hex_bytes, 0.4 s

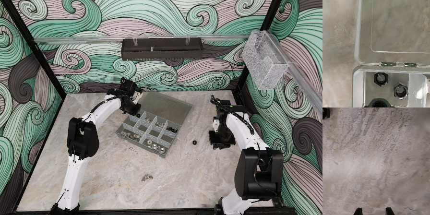R 243 764 408, -1 100 -1, 100 1 -2, 25. L -160 810 659, 15 91 38, 90 3 -43, 23. Camera 881, -1 76 65, 100 2 0

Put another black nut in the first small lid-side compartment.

800800800800800800BD67B78058837FC7D57FFFFF
